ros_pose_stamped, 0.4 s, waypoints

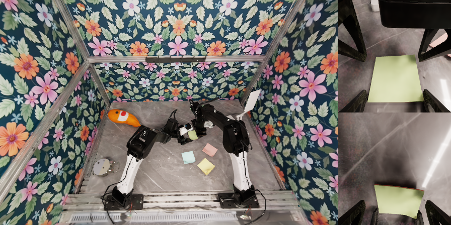R 412 -137 38, 2 1 -100, -98 -20 -2, 86. L 397 -82 13, 17 -87 -47, -98 -19 0, 81. Camera -122 62 893, 64 0 -77, -1 -100 -1
right_pose: {position: {x: 0.4121, y: -0.1374, z: 0.0375}, orientation: {x: -0.774, y: 0.633, z: -0.004, w: 0.012}}
right_gripper: {position: 0.0861}
left_pose: {position: {x: 0.3970, y: -0.0823, z: 0.0128}, orientation: {x: 0.661, y: -0.546, z: 0.398, w: 0.328}}
left_gripper: {position: 0.0813}

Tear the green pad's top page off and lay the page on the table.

right_pose: {position: {x: 0.4091, y: -0.1379, z: 0.0202}, orientation: {x: -0.772, y: 0.636, z: 0.003, w: 0.001}}
right_gripper: {position: 0.0853}
left_pose: {position: {x: 0.3971, y: -0.0824, z: 0.0129}, orientation: {x: 0.661, y: -0.546, z: 0.397, w: 0.328}}
left_gripper: {position: 0.0821}
